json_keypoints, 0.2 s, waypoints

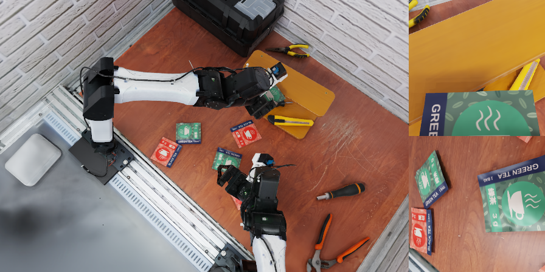R 185 -85 109, 20 65 -73, 21 -76 -62, 88. L 424 -8 197, 71 -26 -65, -35 -94 0, 76. Camera 32 -116 957, 22 20 -96, 66 -75 0
{"right": {"points": [161.7, -163.3, 197.6, 174.3, -44.2, 142.8, 196.6, -126.6, 76.0]}, "left": {"points": [338.4, 23.7, 275.3, 407.0, -53.1, 197.2, 440.8, 37.2, 197.5]}}

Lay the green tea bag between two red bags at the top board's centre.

{"right": {"points": [161.7, -163.3, 197.6, 174.2, -44.1, 143.0, 196.6, -126.7, 75.9]}, "left": {"points": [381.6, 9.7, 276.2, 458.9, -54.8, 196.2, 479.6, 35.2, 197.0]}}
